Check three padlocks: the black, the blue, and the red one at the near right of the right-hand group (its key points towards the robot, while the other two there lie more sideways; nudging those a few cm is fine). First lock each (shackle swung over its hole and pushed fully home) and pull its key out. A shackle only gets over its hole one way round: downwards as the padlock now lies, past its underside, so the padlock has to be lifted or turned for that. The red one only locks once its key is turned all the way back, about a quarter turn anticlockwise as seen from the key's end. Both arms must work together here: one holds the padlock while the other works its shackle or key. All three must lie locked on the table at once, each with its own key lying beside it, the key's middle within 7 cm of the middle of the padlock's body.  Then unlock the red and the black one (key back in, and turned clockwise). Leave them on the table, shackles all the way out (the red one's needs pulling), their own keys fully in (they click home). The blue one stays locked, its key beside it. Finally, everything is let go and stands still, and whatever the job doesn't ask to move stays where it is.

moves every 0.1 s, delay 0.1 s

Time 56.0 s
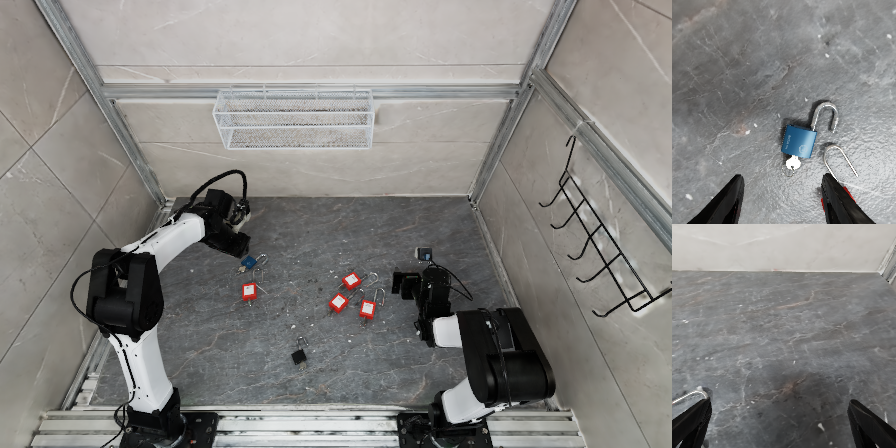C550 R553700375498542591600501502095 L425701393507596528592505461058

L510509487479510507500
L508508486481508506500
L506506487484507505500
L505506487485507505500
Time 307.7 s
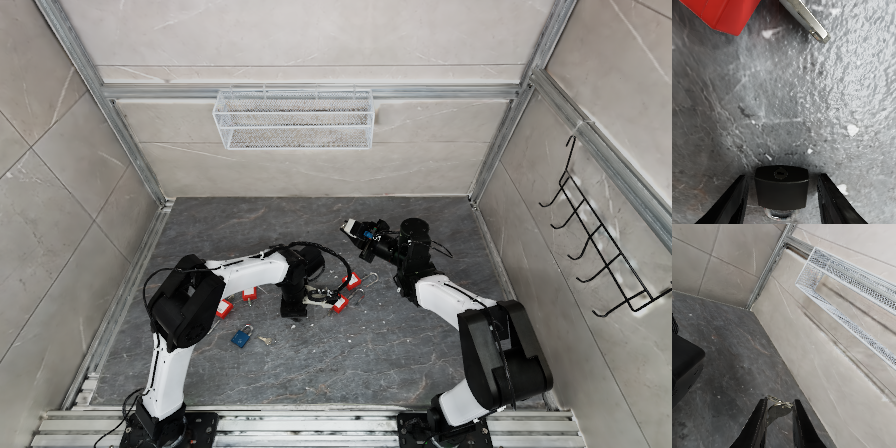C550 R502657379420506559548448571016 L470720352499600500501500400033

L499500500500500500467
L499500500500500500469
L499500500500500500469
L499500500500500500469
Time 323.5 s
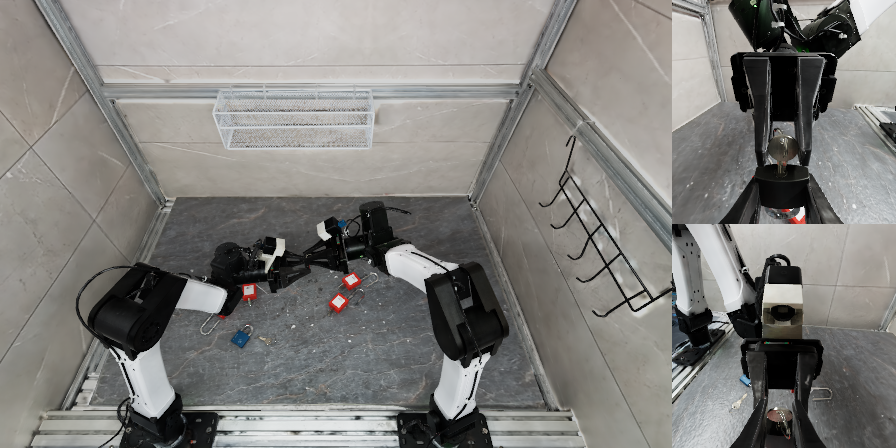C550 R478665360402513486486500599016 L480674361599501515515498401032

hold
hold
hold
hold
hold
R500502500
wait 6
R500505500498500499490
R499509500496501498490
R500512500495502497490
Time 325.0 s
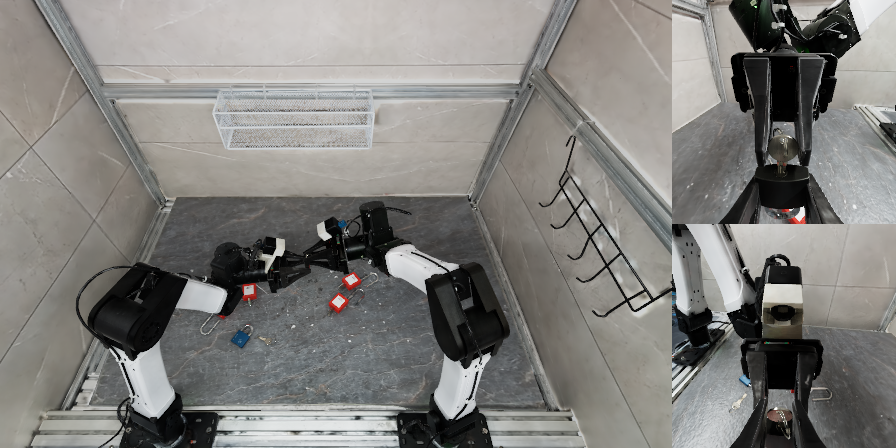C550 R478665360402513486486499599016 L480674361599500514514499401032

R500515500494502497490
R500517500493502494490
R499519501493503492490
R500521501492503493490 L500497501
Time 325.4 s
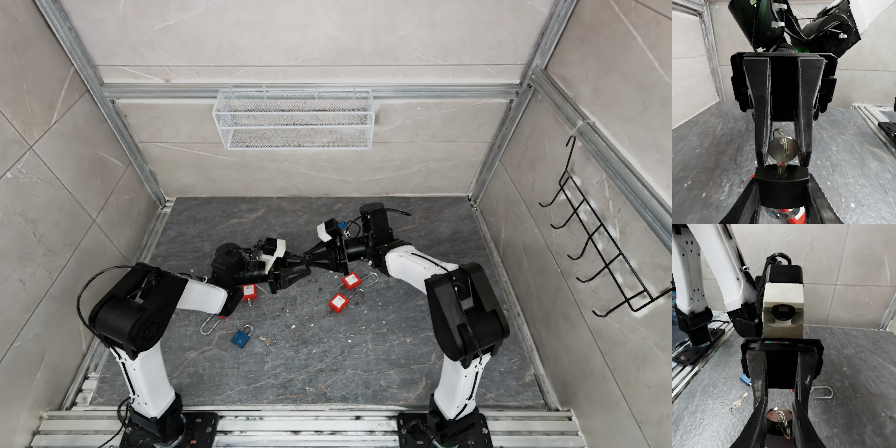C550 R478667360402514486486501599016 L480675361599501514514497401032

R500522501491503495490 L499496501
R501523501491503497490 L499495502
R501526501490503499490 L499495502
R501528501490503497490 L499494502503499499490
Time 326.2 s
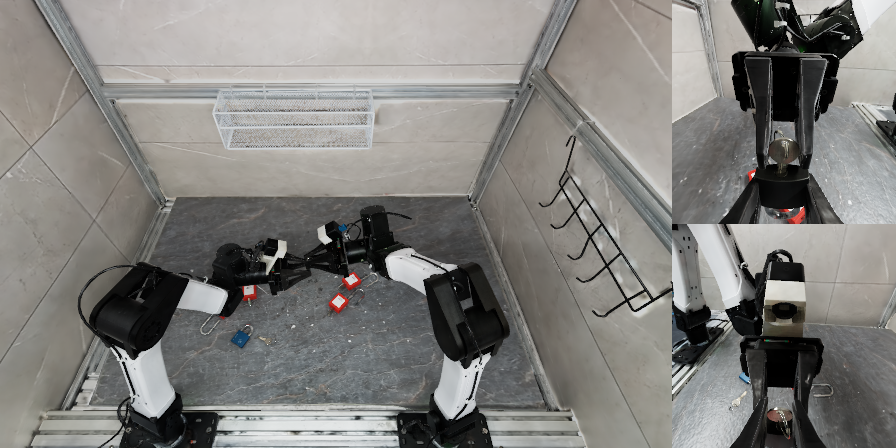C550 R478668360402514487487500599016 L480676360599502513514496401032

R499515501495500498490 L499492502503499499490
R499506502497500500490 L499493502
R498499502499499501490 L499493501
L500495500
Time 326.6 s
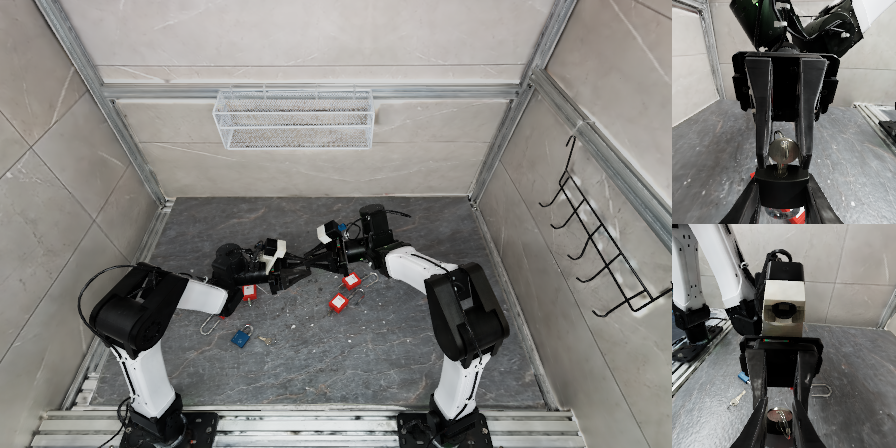C550 R478667360402514487487498599016 L480675361599501515515498401032

R499503500497499500490 L500496500
R499503501496500499490 L500497499
R499504501496500499490
R499505501496500499490
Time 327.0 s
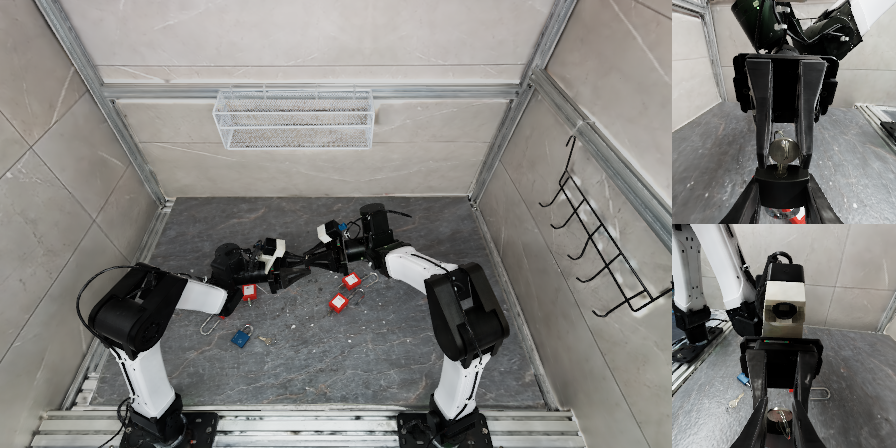C550 R478666360402513486486497599016 L480675361599501515515499401032

R499506501496500499490
R499506501496500498490
R499506501496500498490
R499506501496500498490
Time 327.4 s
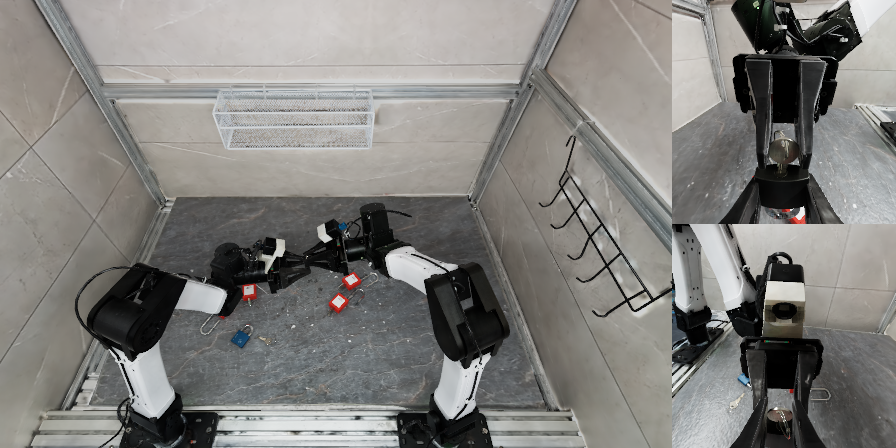C550 R478666360402513486486498599016 L480674361599501515515499401032

R499507501497500499490
R500507501 L501502500
R500507501 L501502500
R500506501
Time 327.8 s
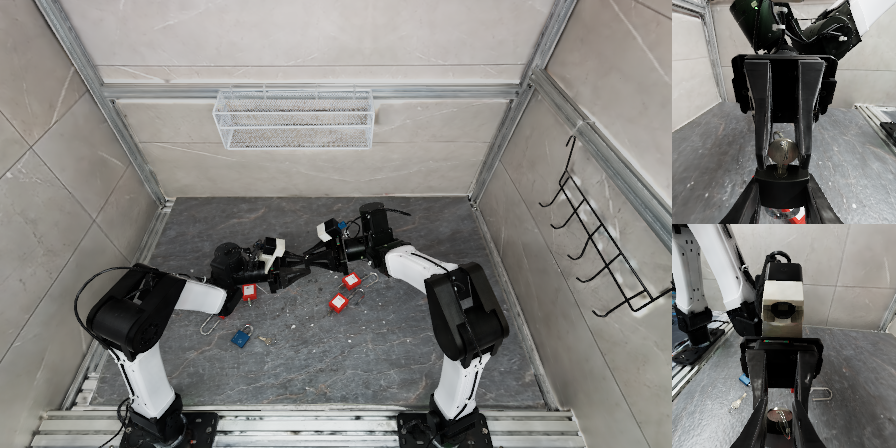C550 R478666360402513486486499599016 L480674361599501515515498401032

R500505500
R500504500
R500504500
R500504500
R500506501496497499490
R500509502493494498490
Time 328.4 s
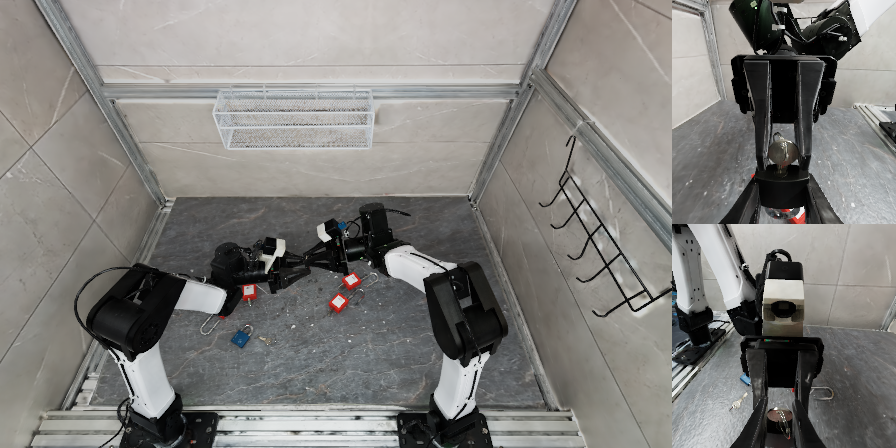C550 R478667360402513485485501599016 L480675361599502515515498401032

R501512502493495497490
R502514499494498496490 L502499499
R503516497495501494490 L502499498
R503518497495502492490 L501498499
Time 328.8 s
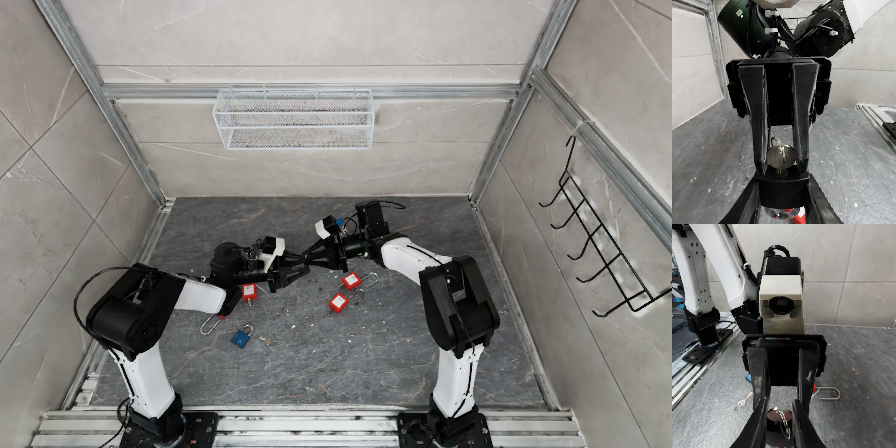C550 R477668361403513480480505598016 L480675362599502516516497401032

R503519499495502494490 L501498500
R503522499494503496490
R503525500493503497490
R504527499491504498490 L500498502
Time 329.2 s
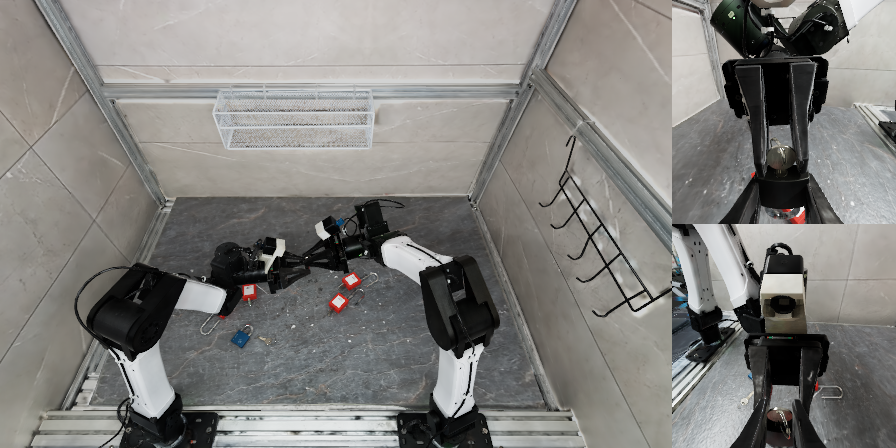C550 R478668360403513479480505598016 L480676361599502514514496401032

R503527500492504496490 L499495502
R502529500492504493490 L500494501
R501530500493504490490 L500492501503499499490
R501533500494504488490 L500492501503499499490
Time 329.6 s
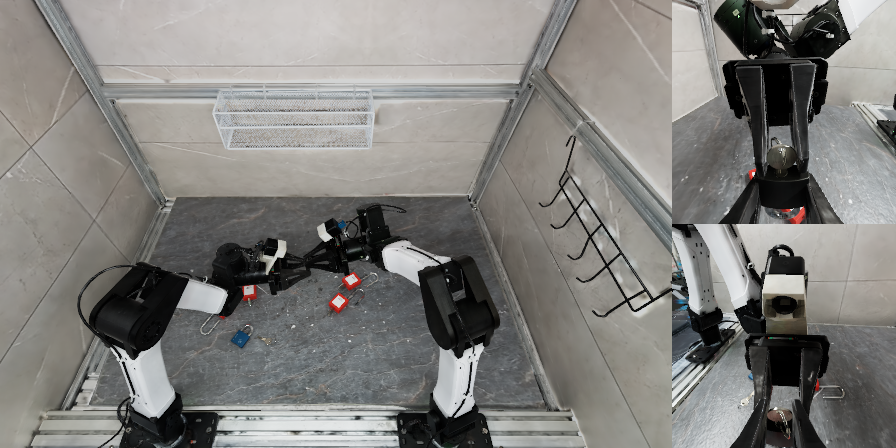C550 R478669360403512479480506598016 L480677361599503514514496401032

R502533500493504490490 L499492501503499499490
R503533501493505493490 L499492501503500499490
R502523501495504495490 L500493500503500499490
R501513501498502497490 L500493500
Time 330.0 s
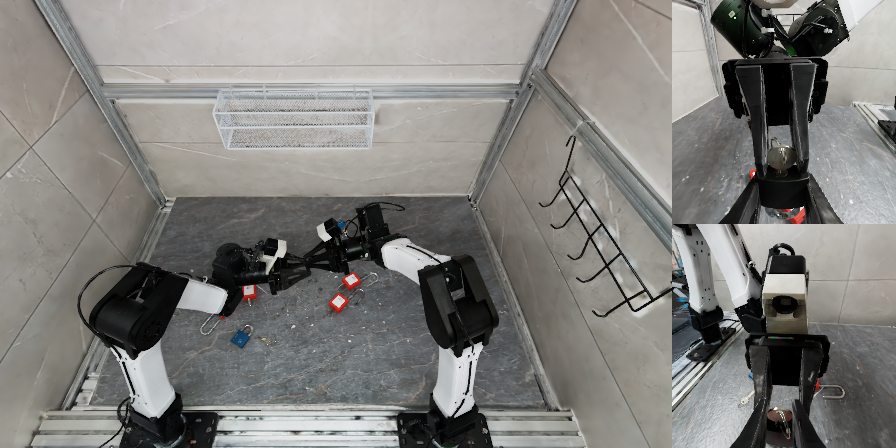C550 R478669360403512478479505598016 L480677361599503514514496401032

R500503501499501498490 L500493500
R500494500501500500490 L500493500
R500496499 L500494499
L500497497
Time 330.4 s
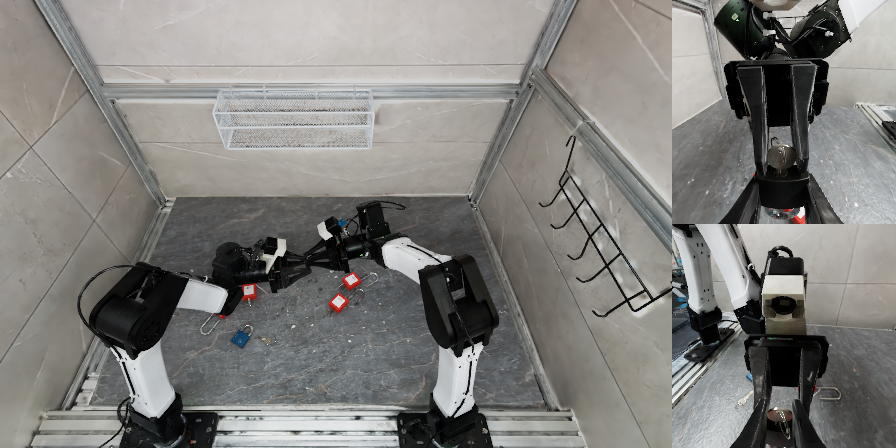C550 R478668361403512479479503598016 L480675362599501516516498401032

R500502498 L500499497
R500503498 L500500497
R501504499499502498490 L500501497
R501504499499502498490 L500501497
R501504499499502498490 L500501497
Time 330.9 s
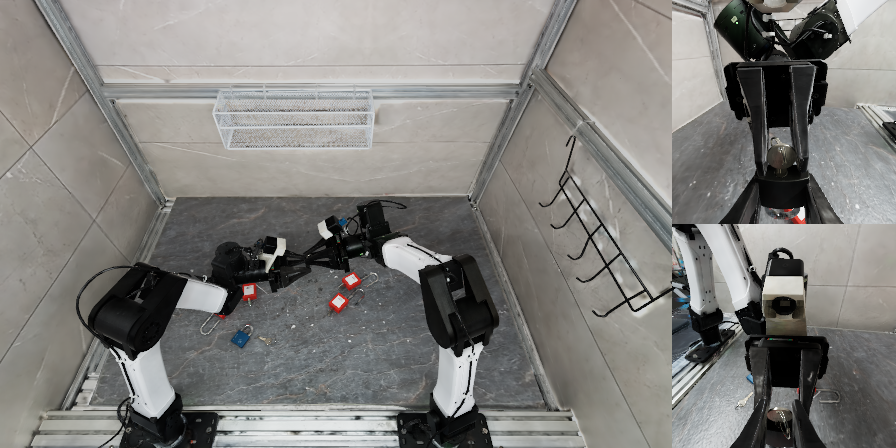C550 R478667361403511478478503598016 L480674362599501516516499401032

R501504499499502498490 L500501498
R501504499499502497490 L500502498
R501505499498502497490 L500502498
R500505499498502497490 L500502498
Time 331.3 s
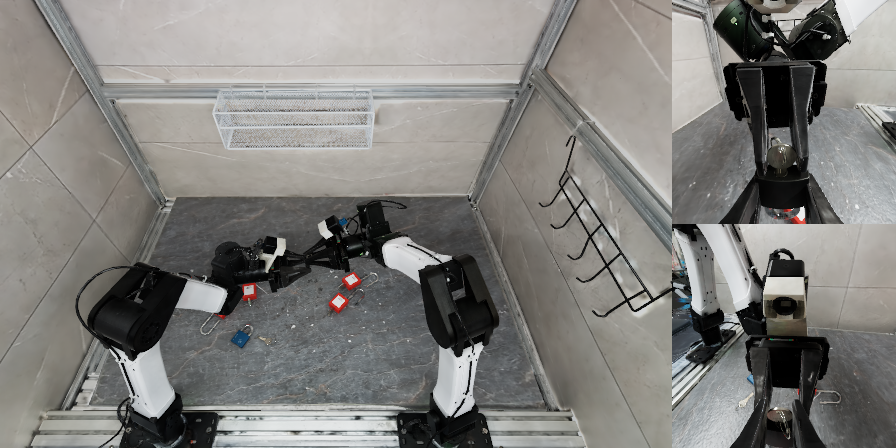C550 R478667361403511478478503597016 L480674362599501515515499401032

R500503500499508499490 L500502499499497500490
R500501500500513500490 L500501501499493500490
R500501501500519500490 L499501502499489500490
R498500505500523499490 L497500505500485500490
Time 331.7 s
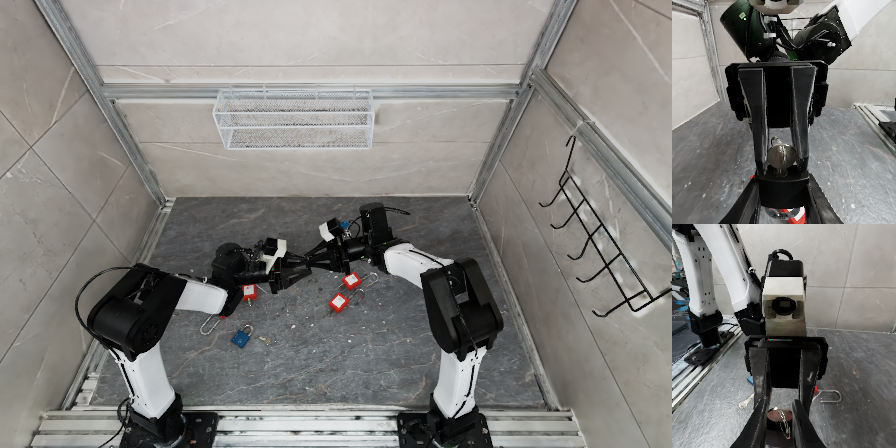C550 R479667359402510483483503599016 L481674360599501515515498401032

R497500509500526499490 L497500508500484499490
R497501510499527499490 L496501510500483499490
R499502509498527500490 L497502510500483499490
R499502508498527500490 L498502508500483499490
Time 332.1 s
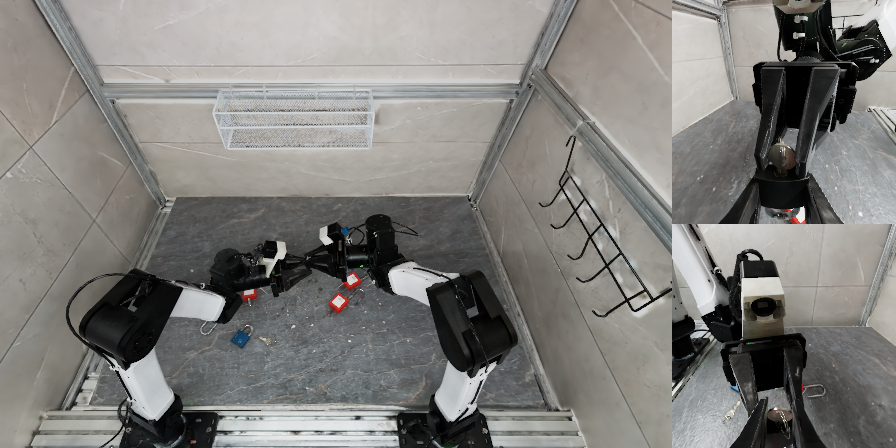C550 R478666360401510505506502600016 L480674361596501527527499404032

R500502506498526500490 L498502506499483499490
R500502505498526500490 L499502505500484499490
R500502504498525500490 L499502504500484499490
R501503503498525501490 L499503504500485499490
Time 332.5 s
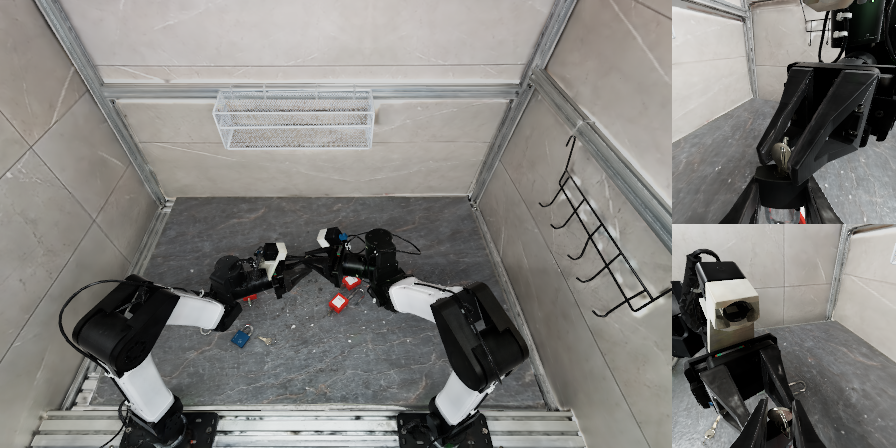C550 R478666361405510529529502596016 L480674362591501541541500409032

R501503502498524501490 L500503503499485499490
R502503502498524501490 L500503502499486499490
R502502500498517500490 L500502501499490499490
R503503499498510500490 L501503499499494499490
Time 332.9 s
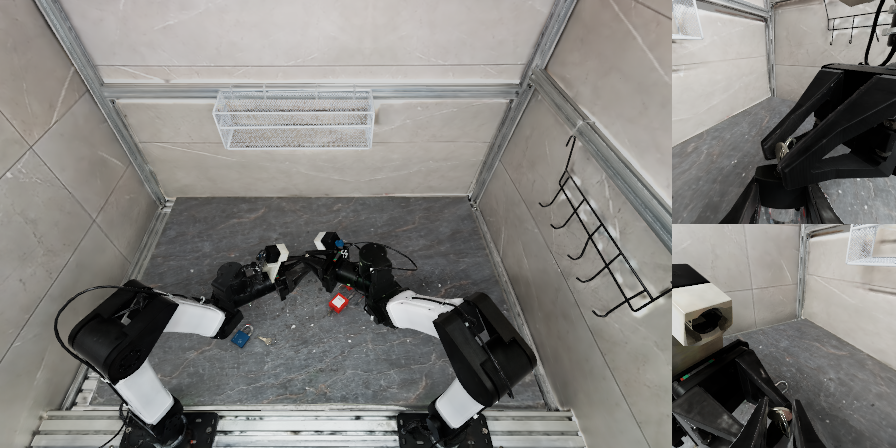C550 R478666362414509550550502587016 L479673363585502553553501415032

R503504498498505499490 L502504499499497499490
R502506497497503499490 L502505498
R502506496497502499490 L502506497
R502506496497502499490 L502506497
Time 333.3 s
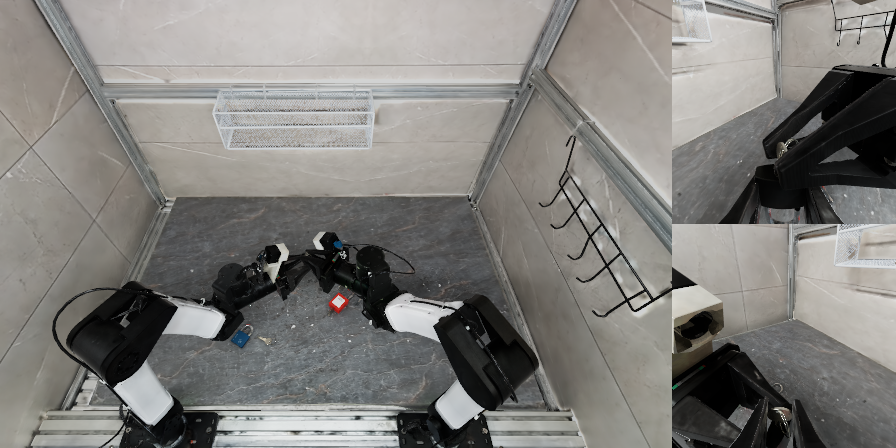C550 R478666363415508552553502585016 L479673363584501555555501416032

R502506496 L502506497
R502505496 L502505497
R502505496 L502504497
R502505496 L502504497
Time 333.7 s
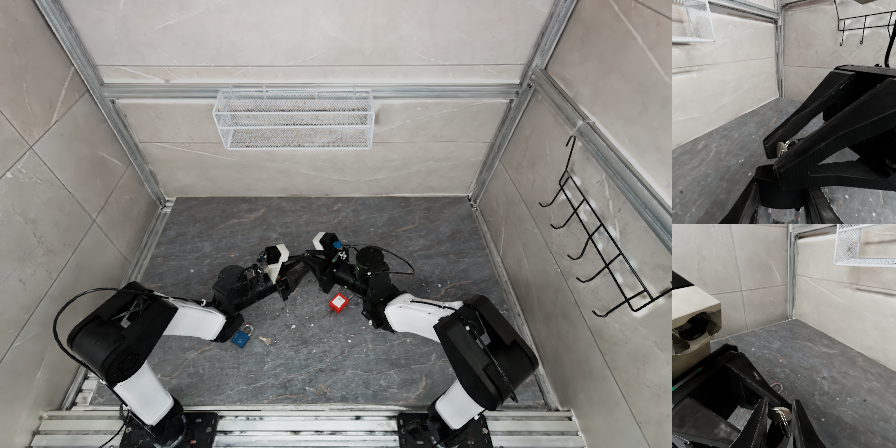C550 R477666363415509552553503585016 L479673363583501556556500417032

R503504496 L502503498
R503504497 L502503498
R503503497 L502502498
R503503497 L502502499
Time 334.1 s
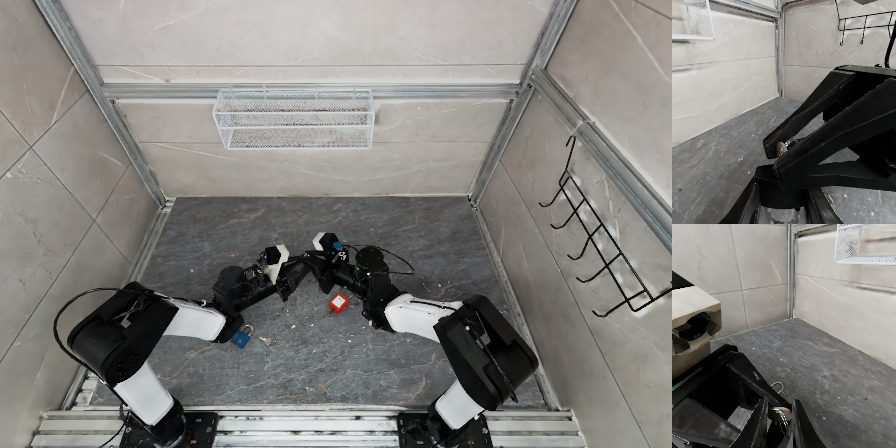C550 R477666362415509552553503585016 L479674363583501556556500417032

R503502497 L502501499
R502502497 L501500499
R502501497 L501500499
R502501497
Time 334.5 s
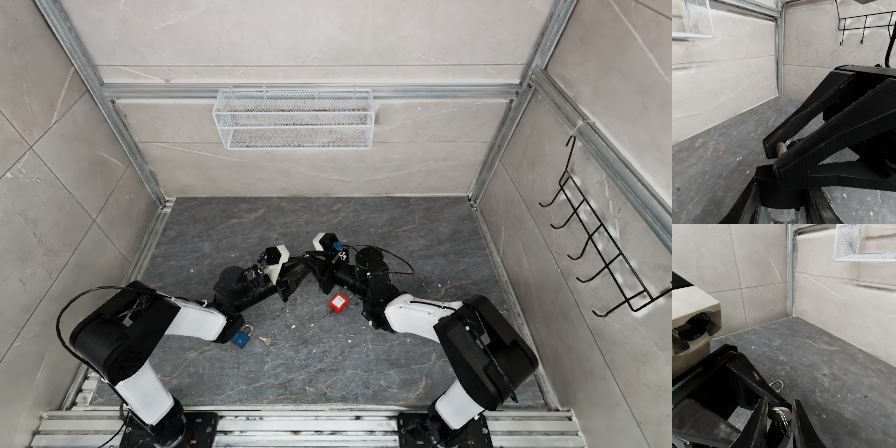C550 R478667363415510552553504585016 L479675363583501556556499417032

R502501497
R502500497
R502500497 L501499499
R502500497500501500518 L501499499
R502500496500501500518 L501498499
R502500496500501500514
R500499494
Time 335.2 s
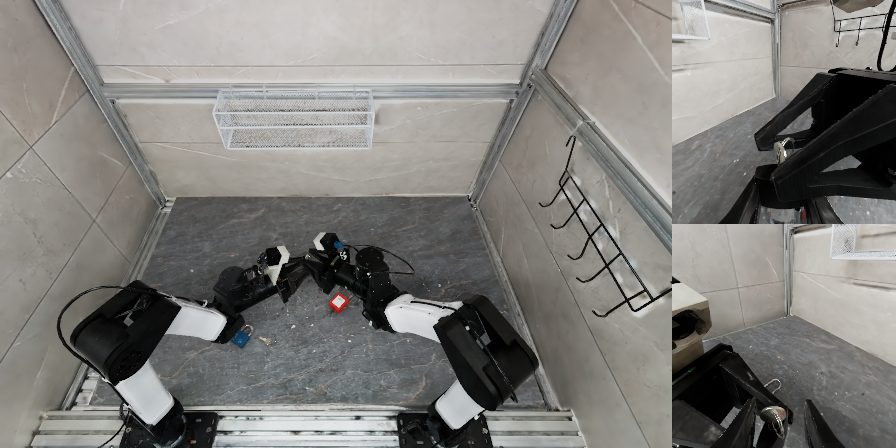C550 R478667363416510554554504584032 L480674362584501554554499416032

R500499494 L499501502
R500499494 L499500502
R500499494 L499501502
R500499494 L499501502
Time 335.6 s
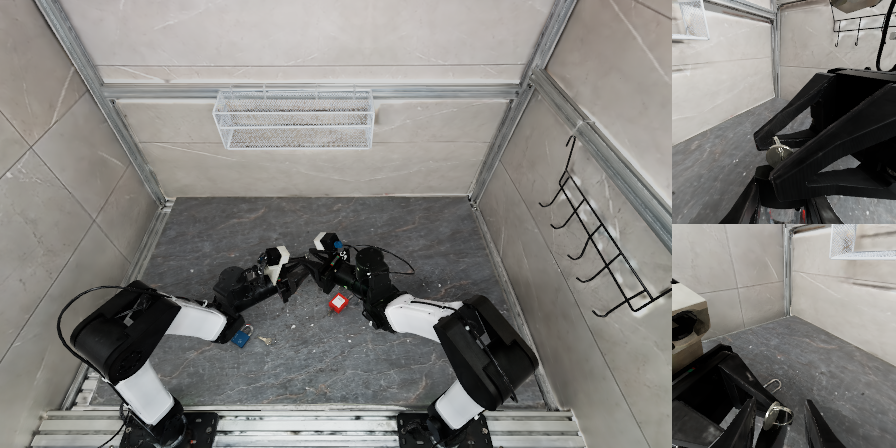C550 R478667363416510554555504584032 L480674362584501554554499416032

R505498490 L499500502
R511498487 L499501502
R524497480 L499501502
R534496476 L496501505
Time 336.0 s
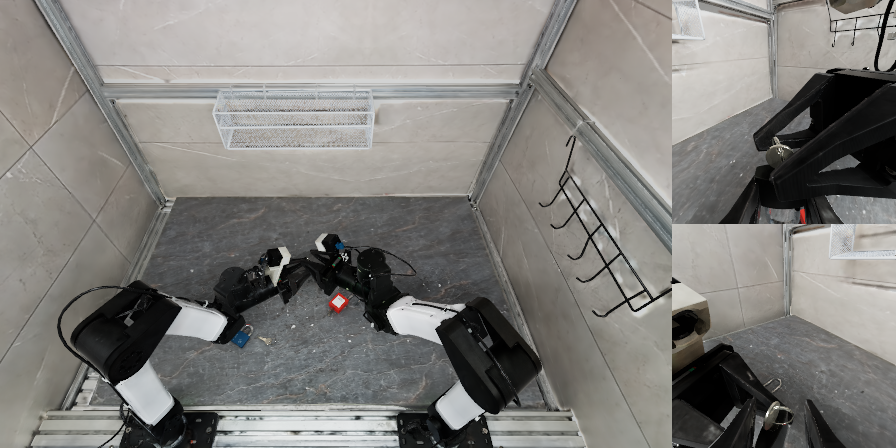C550 R481668361417511555555505583032 L481674361585500552552500415032

R530493478 L494501507499496500490
R533490483502497500500 L489502507498496501490
R533482485506496502500 L485508505496497502490
R538470485510495504500 L481515504494498503490
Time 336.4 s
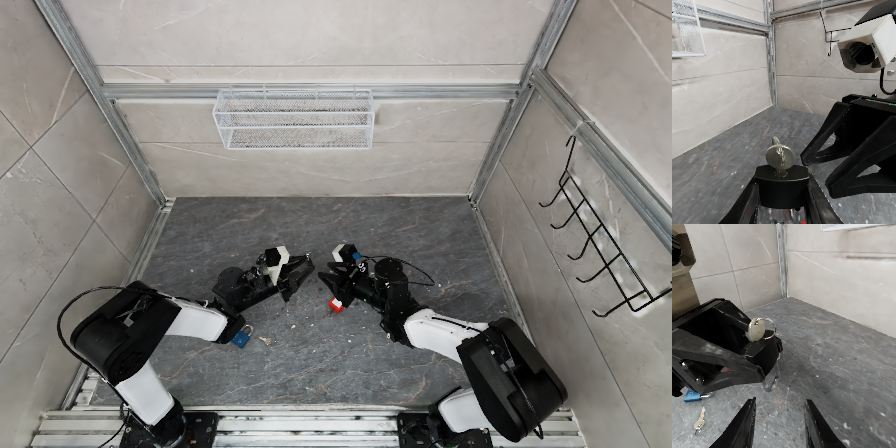C550 R493675357419520555558510581032 L480669361585495553553503415032

R538465485513495505500 L474523502491498508490
R537466485513493504500 L469531497487500512490
R526470486512493503500 L473534494485501514490
R518473486512492503500 L482544492480502519490
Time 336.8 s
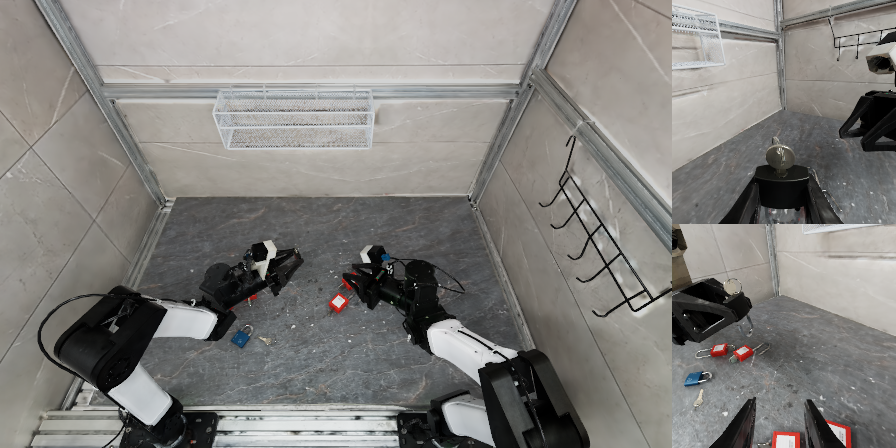C550 R508672356420518557560511579032 L471665364583494556556506417032

R513475486512492503500 L491557490475502525490
R507476487512493502500 L494565490471502529490
R503474490512494502500 L492565491471501531490
R497472491513494502500 L491565490470500532490
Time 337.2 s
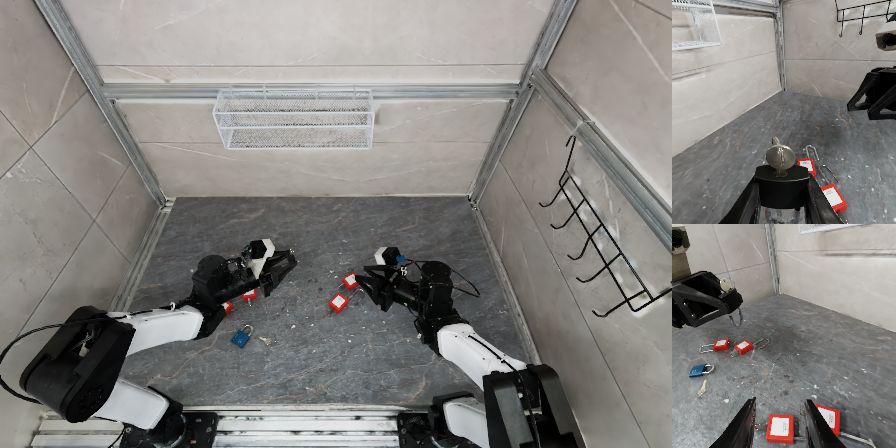C550 R512673354419518555557513581032 L470669363583514554554507416032

R496472493513495502500 L488568487469499533490
R496472494514496502500 L485569485469499534490
R497472495514496502500 L485567480469499534490
R498474496513497502500 L484565477470500534490
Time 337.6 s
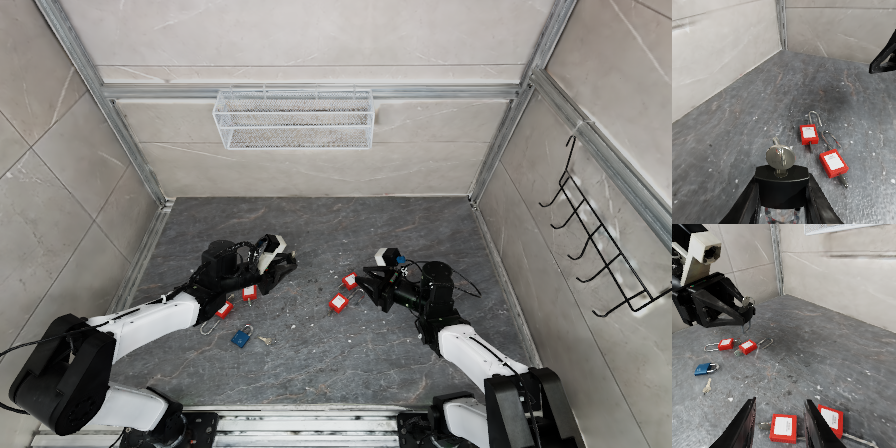C550 R512671353417516553555511583032 L469676364575541552554507416032

R498481498510498501500 L482565475470500534490
R499488500506499501500 L480568474469499534490
R499494501503500500500 L478570472468499535490
R500497501 L477568470468499535490
